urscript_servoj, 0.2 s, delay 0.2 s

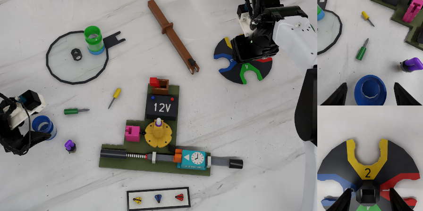R joints 5 135 110 -49 -2 -8, 514 -245 22, 26 6 -96, 24 -97 0, 58. L joints 21 93 48 -38 44 80, 295 291 63, 33 -63 -71, -89 -46 0, 69. Camera -10 16 853, 41 -1 -91, -1 -100 1
servoj([0.0888, 2.3621, 1.9267, -0.8614, -0.0392, -0.1418]) # right
rq_move(96) # right
servoj([0.3676, 1.6183, 0.8419, -0.6676, 0.7668, 1.3957]) # left
rq_move(66) # left

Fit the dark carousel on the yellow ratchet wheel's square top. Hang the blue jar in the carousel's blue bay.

servoj([0.0905, 2.3621, 1.9266, -0.8613, -0.0400, -0.1414]) # right
rq_move(255) # right
servoj([0.3676, 1.6183, 0.8419, -0.6666, 0.7672, 1.3956]) # left
rq_move(255) # left
